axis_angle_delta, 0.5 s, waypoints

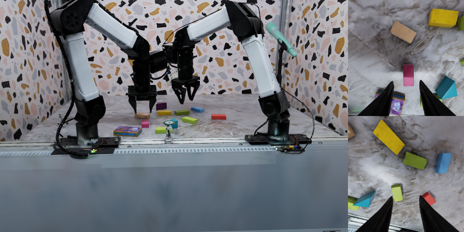R 274 -30 84, 11 -6 -99, 62 -78 12, 52. L 196 141 63, 32 2 -95, 7 -100 0, 50. Camera -866 68 347, 96 -4 -28, -4 -100 0

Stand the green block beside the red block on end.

right position: -2.2 0.8 -0.8; rotation: -0.42 0.88 0.23 15.5; gripper: 5.1
left position: -0.8 -0.4 0.0; rotation: 0.00 0.99 -0.12 3.6; gripper: 5.0
